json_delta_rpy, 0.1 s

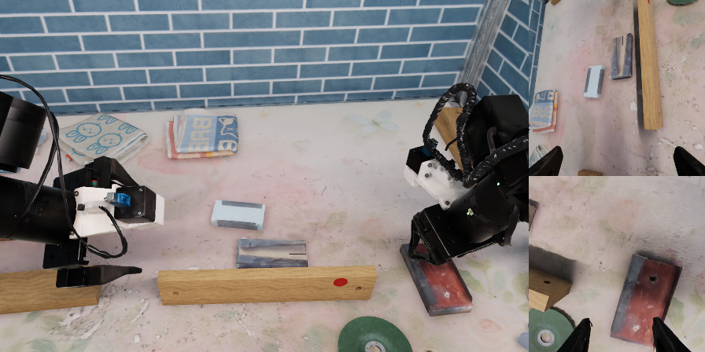R 266 -252 90, 34 16 -93, 39 -92 -2, 54. L 237 138 155, 41 -61 -68, -86 -2 -51, 93. Camera -124 1 561, 75 -4 -66, -3 -100 3

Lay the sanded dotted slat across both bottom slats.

{"right": {"position": {"x": -0.9, "y": 7.3, "z": 1.3}, "rotation": {"roll": 0.6, "pitch": -0.6, "yaw": 3.9}}, "left": {"position": {"x": -0.5, "y": 0.3, "z": 3.1}, "rotation": {"roll": 1.5, "pitch": -1.7, "yaw": 0.4}, "grip": 1.00}}
